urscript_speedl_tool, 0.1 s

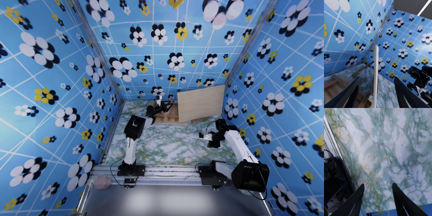R 344 785 289, -20 98 4, 24 1 97, 60. L 55 649 588, 89 -26 36, 20 -48 -85, 69. Camera 905, -2 77 64, 100 3 0

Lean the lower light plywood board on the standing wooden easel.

halt
